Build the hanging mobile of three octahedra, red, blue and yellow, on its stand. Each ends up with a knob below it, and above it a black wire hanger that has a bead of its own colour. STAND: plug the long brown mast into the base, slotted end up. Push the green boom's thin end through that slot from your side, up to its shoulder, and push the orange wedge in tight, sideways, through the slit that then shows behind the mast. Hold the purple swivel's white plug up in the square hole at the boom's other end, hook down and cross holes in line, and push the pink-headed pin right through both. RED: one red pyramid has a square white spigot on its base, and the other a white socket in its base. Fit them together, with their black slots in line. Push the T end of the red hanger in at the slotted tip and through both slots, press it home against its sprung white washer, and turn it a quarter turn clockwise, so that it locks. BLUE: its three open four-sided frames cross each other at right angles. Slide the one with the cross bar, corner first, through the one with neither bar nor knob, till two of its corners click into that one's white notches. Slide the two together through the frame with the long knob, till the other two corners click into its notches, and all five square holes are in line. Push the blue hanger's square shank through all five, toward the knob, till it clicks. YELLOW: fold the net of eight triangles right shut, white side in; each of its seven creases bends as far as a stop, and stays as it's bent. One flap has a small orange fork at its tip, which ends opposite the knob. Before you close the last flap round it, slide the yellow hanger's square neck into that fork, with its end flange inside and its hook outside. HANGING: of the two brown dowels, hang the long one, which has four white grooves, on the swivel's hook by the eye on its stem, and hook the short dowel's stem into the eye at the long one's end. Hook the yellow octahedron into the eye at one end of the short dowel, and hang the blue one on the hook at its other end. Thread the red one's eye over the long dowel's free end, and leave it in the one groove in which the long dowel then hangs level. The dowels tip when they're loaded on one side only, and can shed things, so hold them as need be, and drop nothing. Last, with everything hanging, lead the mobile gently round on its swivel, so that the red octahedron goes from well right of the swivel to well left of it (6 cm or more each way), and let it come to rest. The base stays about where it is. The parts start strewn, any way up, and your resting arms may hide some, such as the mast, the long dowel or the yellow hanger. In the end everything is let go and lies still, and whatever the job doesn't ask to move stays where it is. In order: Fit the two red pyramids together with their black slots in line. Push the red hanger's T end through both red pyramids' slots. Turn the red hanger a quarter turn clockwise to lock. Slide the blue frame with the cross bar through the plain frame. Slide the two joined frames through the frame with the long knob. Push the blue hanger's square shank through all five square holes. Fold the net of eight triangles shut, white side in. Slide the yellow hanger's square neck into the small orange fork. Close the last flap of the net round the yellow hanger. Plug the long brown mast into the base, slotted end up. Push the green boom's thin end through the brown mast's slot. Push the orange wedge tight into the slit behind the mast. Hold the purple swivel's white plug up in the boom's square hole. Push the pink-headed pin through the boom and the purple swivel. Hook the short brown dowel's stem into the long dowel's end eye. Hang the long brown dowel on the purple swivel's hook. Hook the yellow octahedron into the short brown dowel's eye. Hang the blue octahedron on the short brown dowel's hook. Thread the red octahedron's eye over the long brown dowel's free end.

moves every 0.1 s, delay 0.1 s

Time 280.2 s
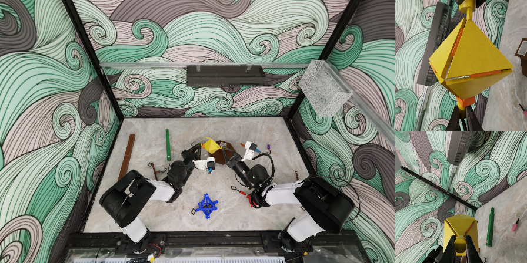C549 R528659369444483581531587540012 L502665377545492589523597497011

L499502498499497498490
L500502498
L500502499
L500502499
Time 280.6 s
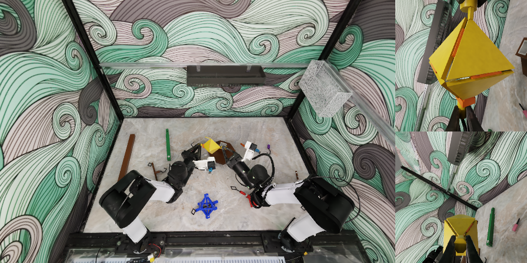C549 R527659369444482581530587540013 L502664377543492590524597497011

L500502499
L500502499
L500502499
L500502499
